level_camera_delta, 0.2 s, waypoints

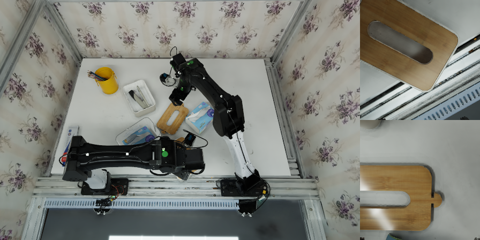R -5 856 568, -19 98 9, 50 2 87, 87. L -6 784 214, 14 97 21, 86 -2 -51, 59. Camera 965, 0 89 46, 100 1 0

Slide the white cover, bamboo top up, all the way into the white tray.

R498498500500500501501 L493499504503497502501
